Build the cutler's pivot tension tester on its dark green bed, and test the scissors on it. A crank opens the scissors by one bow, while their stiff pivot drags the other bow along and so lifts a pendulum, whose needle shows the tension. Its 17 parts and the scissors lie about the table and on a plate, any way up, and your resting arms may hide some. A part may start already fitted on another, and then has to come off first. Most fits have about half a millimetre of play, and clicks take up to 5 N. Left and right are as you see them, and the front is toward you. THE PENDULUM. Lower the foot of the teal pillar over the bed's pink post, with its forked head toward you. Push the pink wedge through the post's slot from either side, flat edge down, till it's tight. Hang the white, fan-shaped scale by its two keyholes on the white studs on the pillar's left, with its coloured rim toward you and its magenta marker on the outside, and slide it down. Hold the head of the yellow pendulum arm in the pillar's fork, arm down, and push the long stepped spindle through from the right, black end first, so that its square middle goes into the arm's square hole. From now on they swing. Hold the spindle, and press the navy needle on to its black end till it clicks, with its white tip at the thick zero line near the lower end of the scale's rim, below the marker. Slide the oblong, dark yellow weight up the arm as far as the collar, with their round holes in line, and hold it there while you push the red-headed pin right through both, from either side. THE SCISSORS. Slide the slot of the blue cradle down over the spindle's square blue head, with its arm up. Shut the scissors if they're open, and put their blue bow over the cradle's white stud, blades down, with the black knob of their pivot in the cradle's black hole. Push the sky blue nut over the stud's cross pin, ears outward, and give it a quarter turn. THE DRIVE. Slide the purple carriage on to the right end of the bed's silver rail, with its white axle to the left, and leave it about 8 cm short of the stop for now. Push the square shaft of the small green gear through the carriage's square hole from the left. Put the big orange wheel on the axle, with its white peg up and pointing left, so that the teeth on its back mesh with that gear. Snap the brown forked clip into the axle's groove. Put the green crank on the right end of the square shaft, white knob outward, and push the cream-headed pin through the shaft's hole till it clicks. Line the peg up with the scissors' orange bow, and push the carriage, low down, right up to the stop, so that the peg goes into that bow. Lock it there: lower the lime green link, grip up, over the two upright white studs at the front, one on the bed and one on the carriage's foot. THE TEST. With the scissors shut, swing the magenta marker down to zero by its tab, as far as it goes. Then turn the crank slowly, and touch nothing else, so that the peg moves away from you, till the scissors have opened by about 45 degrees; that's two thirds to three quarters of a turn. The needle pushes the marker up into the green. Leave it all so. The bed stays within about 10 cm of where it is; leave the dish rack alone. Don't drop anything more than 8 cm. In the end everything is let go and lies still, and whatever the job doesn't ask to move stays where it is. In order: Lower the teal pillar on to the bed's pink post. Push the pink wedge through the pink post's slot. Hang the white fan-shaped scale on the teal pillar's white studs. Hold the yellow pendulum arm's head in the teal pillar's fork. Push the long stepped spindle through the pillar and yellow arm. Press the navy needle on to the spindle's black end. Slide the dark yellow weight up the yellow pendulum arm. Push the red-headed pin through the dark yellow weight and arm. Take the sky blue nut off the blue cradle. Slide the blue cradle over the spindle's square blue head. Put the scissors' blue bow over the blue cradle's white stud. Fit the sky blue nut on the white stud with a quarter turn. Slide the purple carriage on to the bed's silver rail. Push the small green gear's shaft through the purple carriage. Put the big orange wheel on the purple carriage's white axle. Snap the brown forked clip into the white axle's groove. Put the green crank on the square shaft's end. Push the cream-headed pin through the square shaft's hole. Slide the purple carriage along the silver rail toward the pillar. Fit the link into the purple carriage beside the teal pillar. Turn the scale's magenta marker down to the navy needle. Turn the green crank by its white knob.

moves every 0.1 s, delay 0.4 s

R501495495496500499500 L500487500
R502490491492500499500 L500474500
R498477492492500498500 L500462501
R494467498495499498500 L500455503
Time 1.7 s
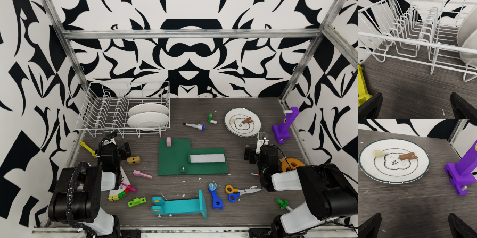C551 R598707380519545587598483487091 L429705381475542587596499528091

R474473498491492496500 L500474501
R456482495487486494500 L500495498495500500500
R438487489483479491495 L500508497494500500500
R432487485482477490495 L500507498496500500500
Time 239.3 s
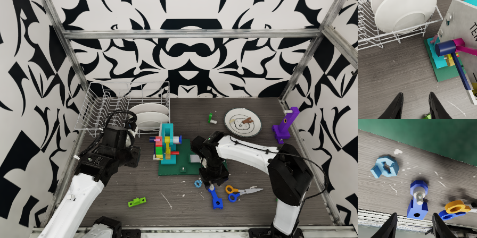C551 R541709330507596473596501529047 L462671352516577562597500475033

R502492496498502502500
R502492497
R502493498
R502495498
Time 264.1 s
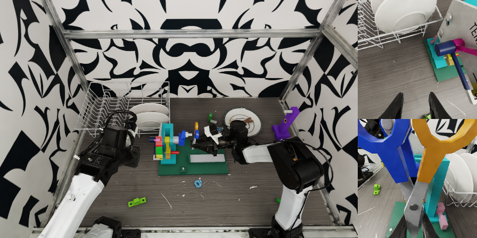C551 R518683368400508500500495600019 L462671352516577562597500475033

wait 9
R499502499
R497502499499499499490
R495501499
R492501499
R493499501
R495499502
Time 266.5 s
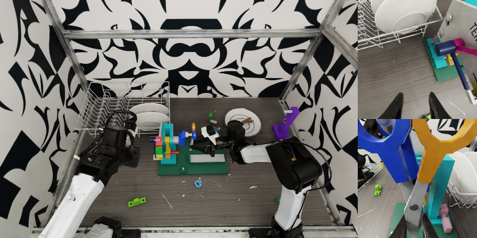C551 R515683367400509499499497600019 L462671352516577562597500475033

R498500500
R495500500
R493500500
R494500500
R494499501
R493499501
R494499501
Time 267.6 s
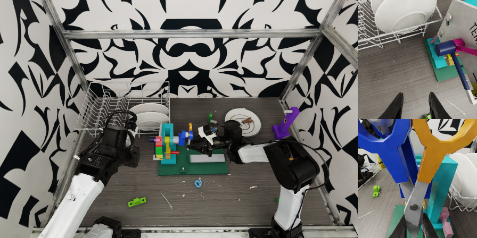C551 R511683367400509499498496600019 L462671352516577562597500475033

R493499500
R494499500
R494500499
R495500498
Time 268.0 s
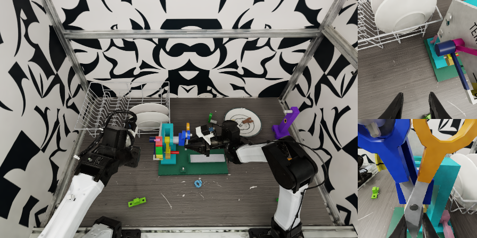C551 R510683367400509499499496600019 L462671352516577562597500475033

R494500497
R493501495
R492501494500498500490
R500500500500500500490
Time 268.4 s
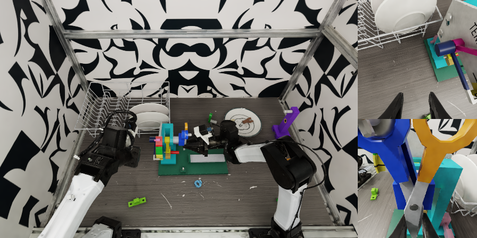C551 R508683367400509499499496600019 L462671352516577562597500475033

hold
hold
hold
R500500500500500500519
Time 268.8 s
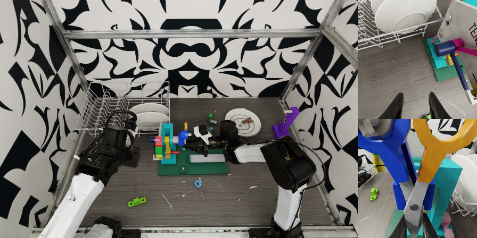C551 R508683367400509499499496600019 L462671352516577562597500475033

R500500500500500500519
R500500500500500500514
hold
hold
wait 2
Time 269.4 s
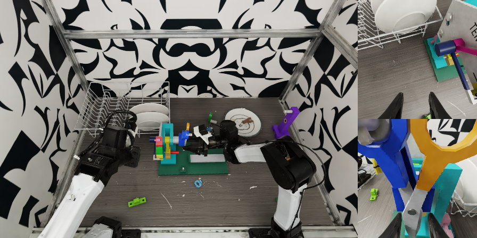C551 R508682367400509499499496600035 L462671352516577562597500475033

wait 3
R512501498
R524502496499498499500
R534509496496502496500
R540511496494506493500
R537521482489514483506
R533532470483521473506
R531540460478527466507
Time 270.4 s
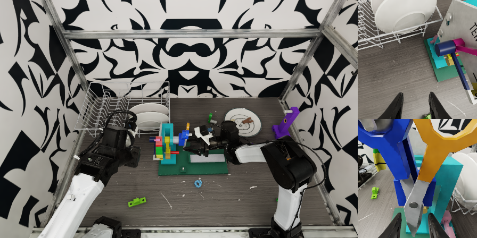C551 R510684367401510500499498600036 L462671352516577562597500475033

R530546456475531462505
R531548456474533459507
R534547459472535457505
R533540465473536458506
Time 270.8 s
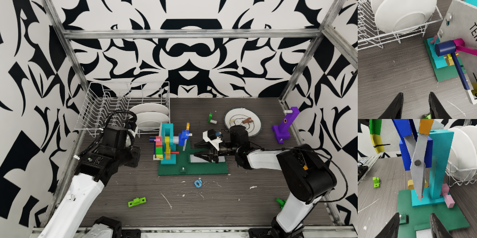C551 R521690362404527512515508599042 L462671352516577562597500475033

R532534469474536459500
R524521479479532463505
R518512486483529468500
R515512490485524473505
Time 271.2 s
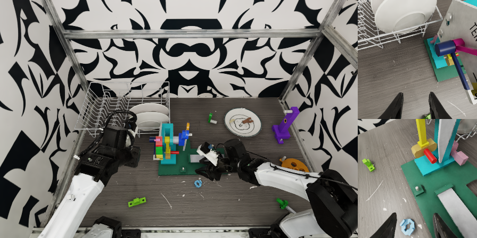C551 R525700347426563524544518588050 L462671352516577562597500475033

R514512490487520477500
R514510492488516481500
R512507493490514483500
R510505494491513485500
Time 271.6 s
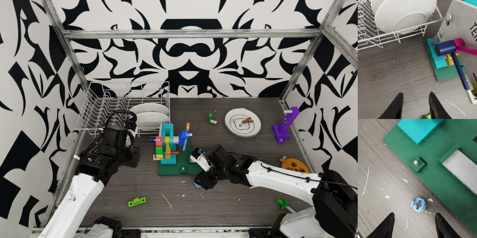C551 R526704340457587524569515571056 L462671352516577562597500475033

R509504494492511486500
R509504494493510487500
R509503495493510488500
R506503497494508489500
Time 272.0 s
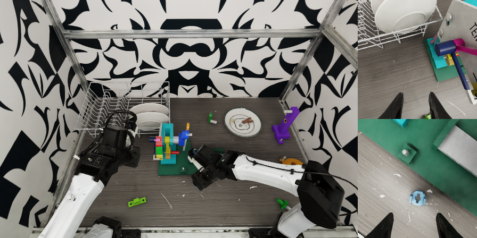C551 R526707338476595519580509559058 L462671352516577562597500475033

R503502499495507491500
R503501498497505493500
R506501497498503495500
R508500497498502496500
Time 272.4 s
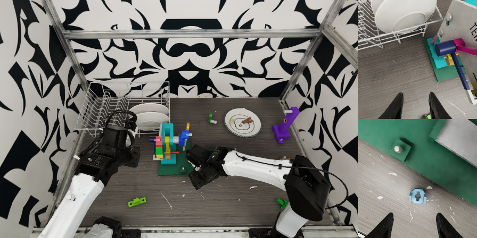C551 R525708338488598514586503551058 L462671352516577562597500475033

R508500498499501496500
R507499498499501497500
R506499498499501497500
R505499499
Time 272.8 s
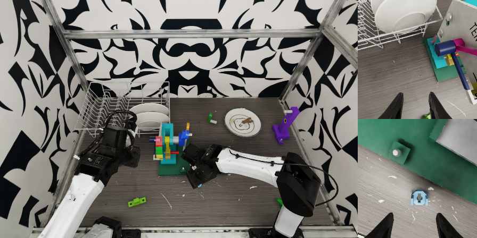C551 R524709338491599512588502548058 L462671352516577562597500475033

R503499500
hold
hold
hold
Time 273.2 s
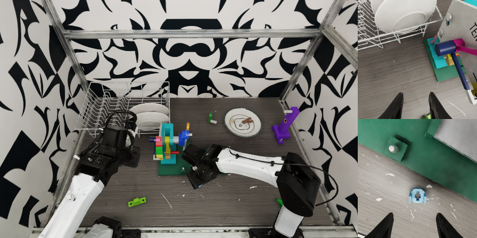C551 R525709338493599512588501548058 L462671352516577562597500475033

hold
hold
R498507502497501499500
R497514503493501498500
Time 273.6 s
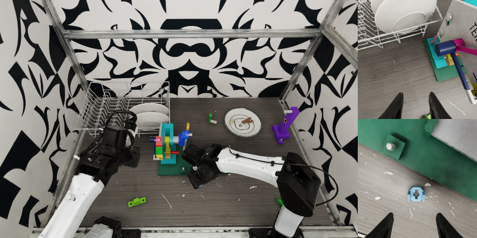C551 R526709338494599511588500548058 L462671352516577562597500475033

R495520505494501499500
R497523505496501500500
R500522501498500501500
R501523498498500501500
R503519497
R503514497
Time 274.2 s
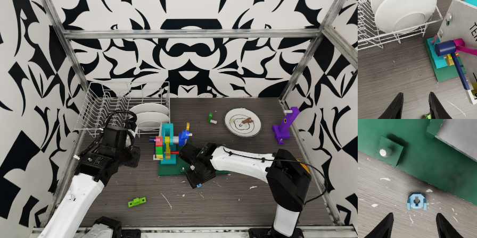C551 R525713339498600507589499546058 L462671352516577562597500475033

R502508497
R502505497
R503505497
R503504497
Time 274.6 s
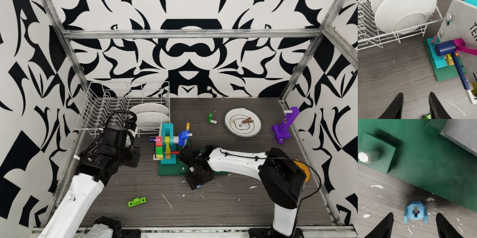C551 R525718339499600507589498546058 L462671352516577562597500475033

R502502498
hold
hold
hold
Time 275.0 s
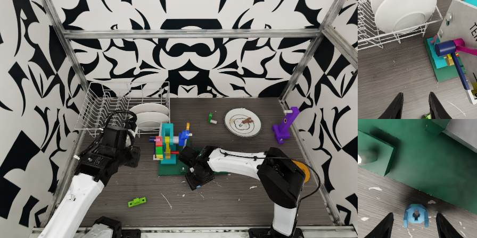C551 R525719339498600506589499546058 L462671352516577562597500475033

hold
R500499500500499500460
R500499500500500500460
R500499500500500500477
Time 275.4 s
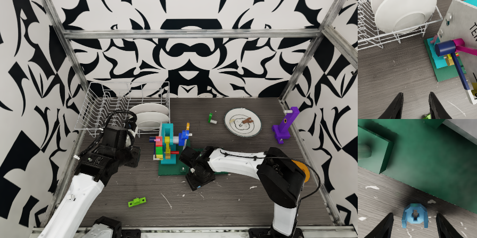C551 R525720339497600505589500546058 L462671352516577562597500475033

R500499500500500500488
R499499501500500500488
R500499500500500500488
hold
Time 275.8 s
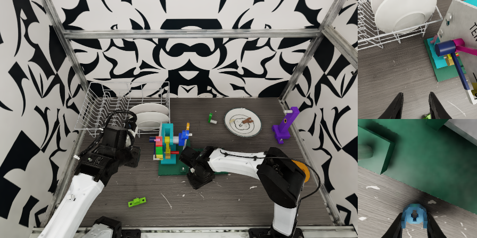C551 R525720339497600505589500546030 L462671352516577562597500475033

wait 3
R503487499502500500490
R506476497504500500490
R504466498506499502490
R501460499509499505490
R498468502511496508490
R495478502511493509490
R494485501512488511490
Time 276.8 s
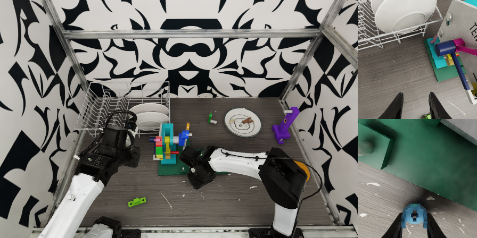C551 R526717338497600506589500546030 L462671352516577562597500475033

R490485503515486514490
R487476504519480521490
R483467506523476527490
R482454507528470535490
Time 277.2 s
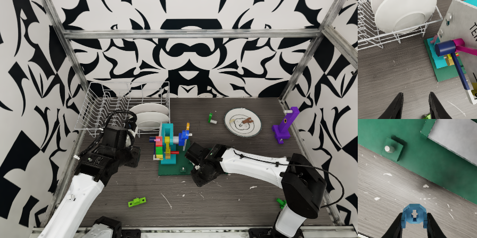C551 R527708338489598513587503549030 L462671352516577562597500475033

R481445510532466540490
R482436512535463543490
R479428513537461544490
R479423516539461544490
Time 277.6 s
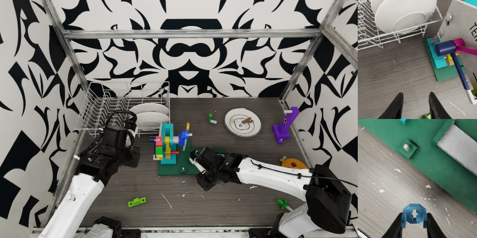C551 R528704337470592524576508565030 L462671352516577562597500475033

R481419516541460544490
R485421518540462542490
R488423519540463540490
R489436517534468534490
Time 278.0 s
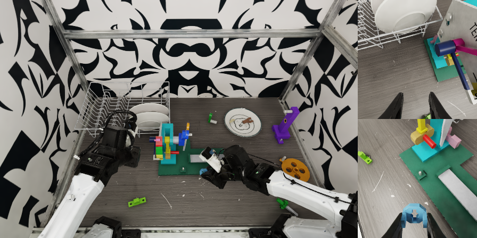C551 R529691341432566532551511586030 L462671352516577562597500475033

R491443516530473528490
R492446512526478523490
R494449511523483520490
R495457507519486517490
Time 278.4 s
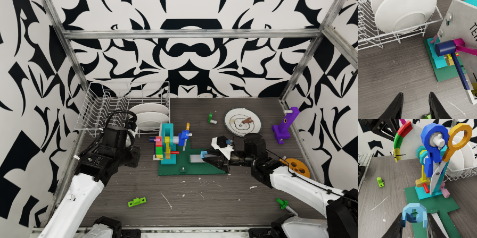C551 R528674353405523522521496598030 L462671352516577562597500475033

R496465506516488514490
R495472508513491512490
R494477510511493510490
R487483507507496507490
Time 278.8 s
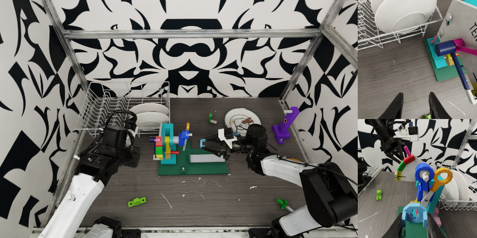C551 R526665359400501508507482598030 L462671352516577562597500475033

R481488503504497504490
R484490500503498503490
R488493500
R494497503
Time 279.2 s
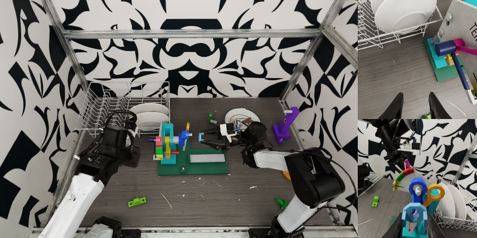C551 R524661362400493500502475597030 L462671352516577562597500475033

R495497504
R495497504
R496497504
R496497503
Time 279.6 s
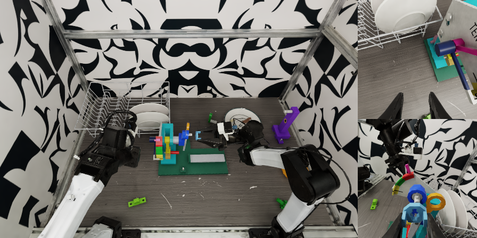C551 R521659362400491497499472596030 L462671352516577562597500475033

R497496501
R498497500
hold
hold
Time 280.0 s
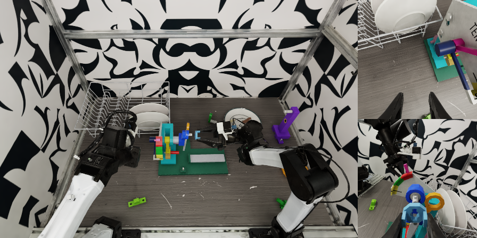C551 R521659362400491498500472596030 L462671352516577562597500475033

hold
hold
R499501499500500498490
R497501498500500497490
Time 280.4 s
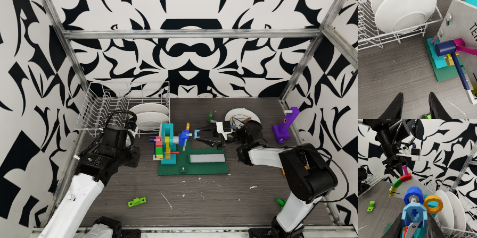C551 R520658363401490498501472596030 L462671352516577562597500475033

R495501498500500497490
R494497497
R497493497
R499491497503501500490
R501491498503501500490
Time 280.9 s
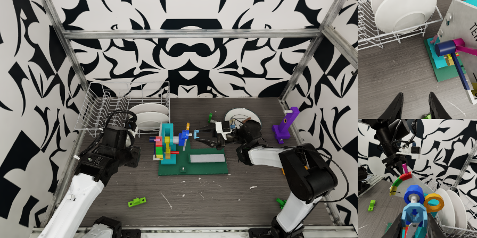C551 R520660363400491498501473596030 L462671352516577562597500475033

R501490497504500501490
R501490497504500501490
R501490496504500501490
R501491497504500501490
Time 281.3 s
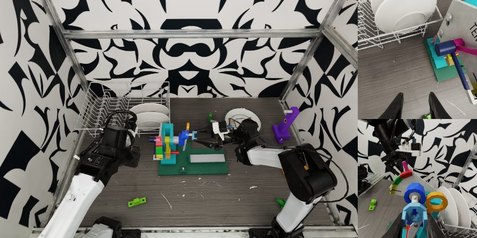C551 R518661363400493499501475597030 L462671352516577562597500475033

R501493497
R500498499
hold
hold
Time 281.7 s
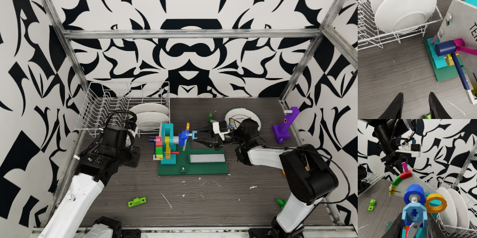C551 R518659363400493499501473596030 L462671352516577562597500475033

hold
hold
hold
R498501500
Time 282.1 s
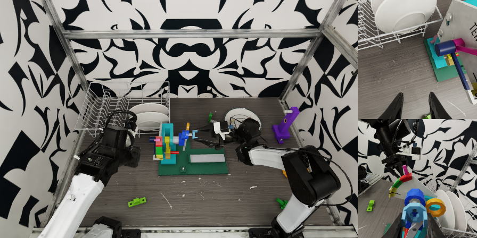C551 R518658362400492499501471596030 L462671352516577562597500475033

R495501500
R493501500
R492500501
R492501502
R492502502
R491502502
R491502500500499500490
R492502499
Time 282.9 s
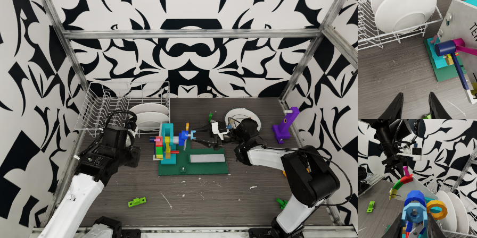C551 R516658362400492498501471596030 L462671352516577562597500475033

R492503497500498500490
R491503496500497500490
R491503495500496500490
R491503494501496500490
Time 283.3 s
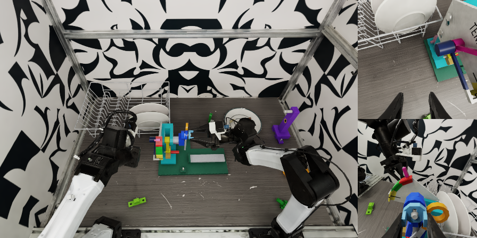C551 R514657361400492499501472596030 L462671352516577562597500475033

R492503495501496500490
R493503495501496500490
R493503495500497500490
R493503495500497500490
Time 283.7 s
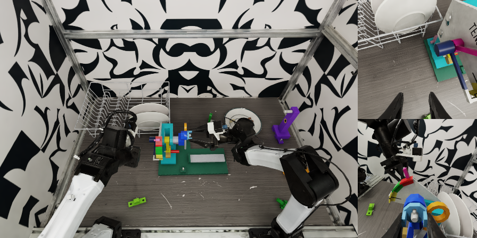C551 R513657361400493498500472596030 L462671352516577562597500475033

R495503497
R498503499501498500490
R500500500500500500490
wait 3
R499500499501500496490
R498501498503500493490
R498501498491501493490
R498501498479501495490
R498501497463501497490
R498501496450500498490
R499500496439501499490
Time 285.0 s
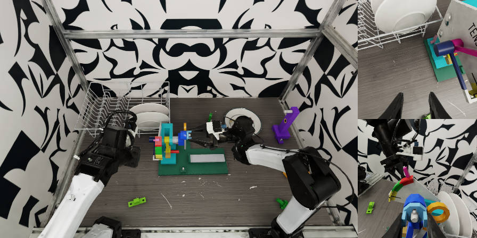C551 R513657361400497498499472596030 L462671352516577562597500475033

R500500496433502499490
R500500496429502499490
R500500495427502500490
R500500495432502500490
